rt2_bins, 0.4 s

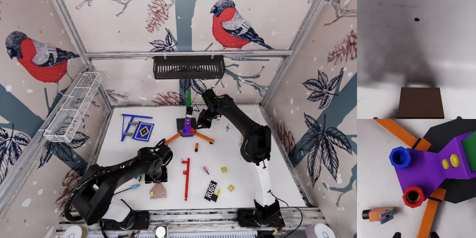R 443 -54 144, 12 40 -91, 96 -27 1, 22. L 173 174 43, 1 1 -100, 8 -100 -1, 56. Camera -126 65 876, 65 -1 -76, -2 -100 -1

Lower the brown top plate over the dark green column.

0 128 128 128 128 128 128 197 129 128 119 128 127 128 97
